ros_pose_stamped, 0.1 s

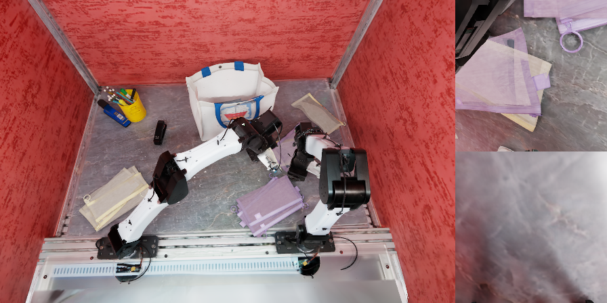R 270 -320 13, 0 -1 -100, -92 40 0, 67. L 308 -196 118, 17 -42 -89, -35 82 -45, 2. Camera -115 -40 934, 47 -1 -88, -3 -100 -1
right_pose: {position: {x: 0.2701, y: -0.3196, z: 0.0130}, orientation: {x: 0.549, y: -0.836, z: 0.002, w: 0.002}}
right_gripper: {position: 0.0670}
left_pose: {position: {x: 0.3076, y: -0.1961, z: 0.1182}, orientation: {x: -0.192, y: 0.953, z: -0.229, w: 0.045}}
left_gripper: {position: 0.0017}

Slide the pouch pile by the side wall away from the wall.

right_pose: {position: {x: 0.2705, y: -0.3043, z: 0.0098}, orientation: {x: 0.567, y: -0.823, z: -0.002, w: 0.000}}
right_gripper: {position: 0.0681}
left_pose: {position: {x: 0.3075, y: -0.1961, z: 0.1182}, orientation: {x: -0.192, y: 0.953, z: -0.230, w: 0.046}}
left_gripper: {position: 0.0010}
